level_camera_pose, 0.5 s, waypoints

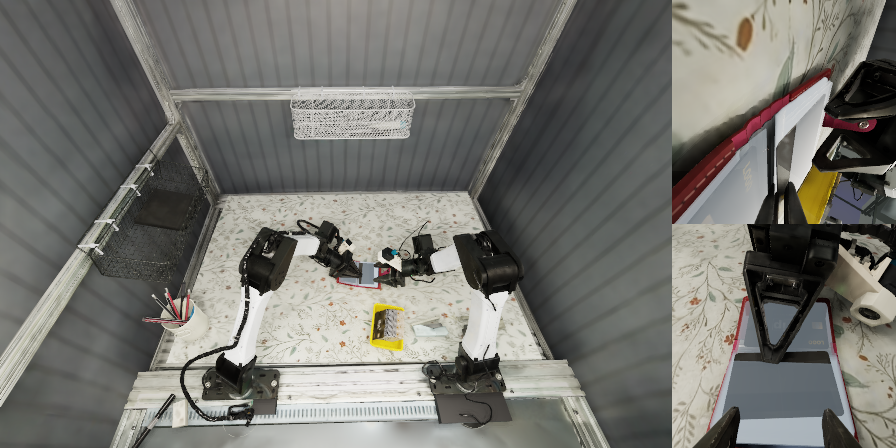R 137 852 486, -89 45 11, 12 0 99, 52. L 69 861 485, 82 52 -24, 53 -84 -2, 6. Camera 876, -1 77 64, 100 1 0
R534713371411545511512500599052 L517715371582552476553416498006

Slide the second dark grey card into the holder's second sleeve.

R536717371415551512515502599052 L517715377581556484555417492006
